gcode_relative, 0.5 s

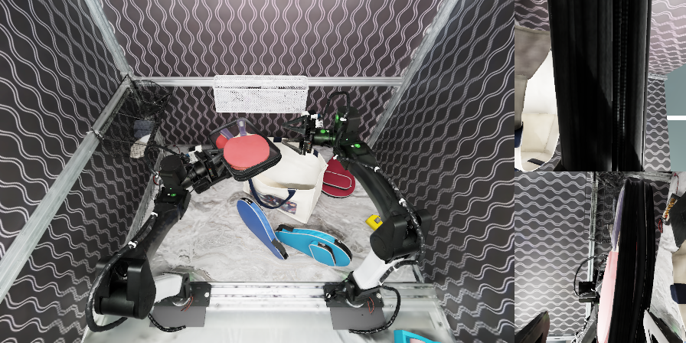R 408 -56 404, 22 97 -8, 6 -9 -99, 75. L 373 150 341, 65 -76 3, 11 13 98, 33. Camera -123 38 883, 62 0 -79, 0 -100 0

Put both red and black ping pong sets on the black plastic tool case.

T1 G91 G1 X-68.9 Y28.4 Z-15.5 A-21.3 B-11.1 C1.0 S56.7
T2 G91 G1 X34.8 Y69.7 Z-46.9 A-4.0 B10.7 C20.2 S0.0
